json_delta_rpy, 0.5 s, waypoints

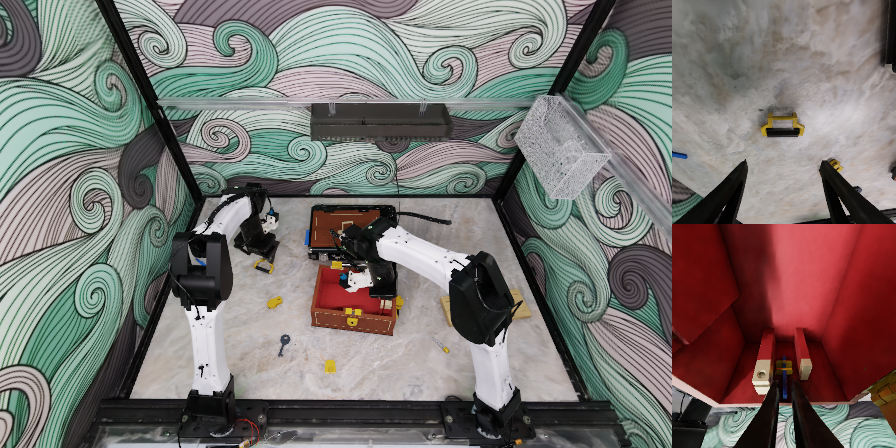R 278 -94 95, -2 -26 -97, 99 -13 1, 15. L 420 275 75, -1 0 -100, -38 -93 0, 74. Camera -139 40 871, 65 1 -76, 0 -100 0

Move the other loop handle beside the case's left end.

{"right": {"position": {"x": -0.5, "y": 0.6, "z": 31.5}, "rotation": {"roll": 0.5, "pitch": 0.0, "yaw": 0.0}, "grip": 0.17}, "left": {"position": {"x": 0.0, "y": 0.0, "z": -22.6}, "grip": 0.88}}
